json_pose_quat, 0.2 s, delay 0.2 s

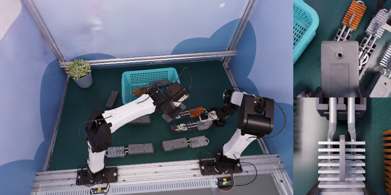R 233 -309 23, -4 43 -90, 99 12 1, 53. L 241 -95 181, 29 -37 -88, -80 -60 -1, 45. Camera -193 48 936, 57 -1 -82, -7 -100 -3
{"right": {"position": [0.233, -0.309, 0.023], "rotation": [0.163, -0.647, -0.730, -0.150], "gripper": 0.053}, "left": {"position": [0.241, -0.095, 0.181], "rotation": [0.104, 0.868, -0.433, 0.219], "gripper": 0.045}}

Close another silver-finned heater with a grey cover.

{"right": {"position": [0.233, -0.308, 0.023], "rotation": [0.163, -0.647, -0.730, -0.151], "gripper": 0.036}, "left": {"position": [0.224, -0.156, 0.143], "rotation": [0.157, 0.794, -0.547, 0.212], "gripper": 0.030}}
